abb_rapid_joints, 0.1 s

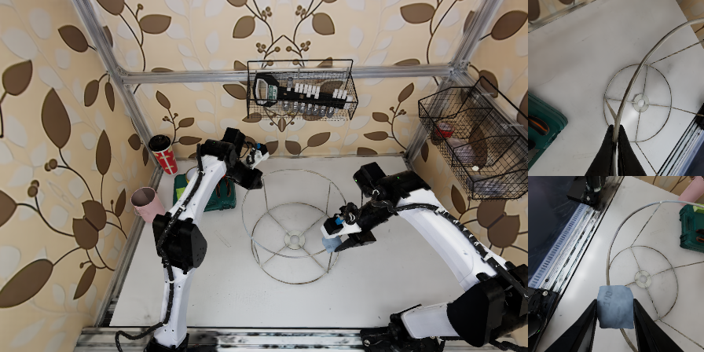R joints 13 80 76 -80 -38 -91, 211 -148 227, -7 62 -78, 96 26 11, 43. L joints -23 133 138 -75 24 15, 453 39 195, 15 -50 -85, -71 -65 26, 4. Camera -107 42 879, 66 -3 -75, -9 -100 -4
T_ROB_R: MoveAbsJ [13.2,80.1,76.3,-80.4,-38.3,-91.0], vmax, fine, tool0;
T_ROB_R: g_MoveTo 43.4;
T_ROB_L: MoveAbsJ [-23.4,132.8,138.4,-74.7,24.0,15.2], vmax, fine, tool0;
T_ROB_L: g_MoveTo 3.8;

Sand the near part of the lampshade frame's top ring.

T_ROB_R: MoveAbsJ [19.9,76.4,72.9,-71.9,-36.9,-69.6], vmax, fine, tool0;
T_ROB_R: g_MoveTo 0.0;
T_ROB_L: MoveAbsJ [-23.6,132.9,138.8,-74.5,23.9,14.9], vmax, fine, tool0;
T_ROB_L: g_MoveTo 0.0;
